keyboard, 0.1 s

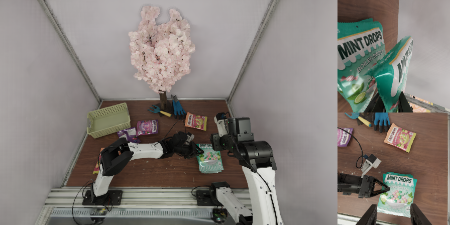R 209 560 316, -10 78 62, 99 1 16, 46. L 173 760 335, 90 43 0, 43 -90 1, 16. Camera 871, -1 76 65, 100 2 0

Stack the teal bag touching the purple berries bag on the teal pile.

L> f1 x16
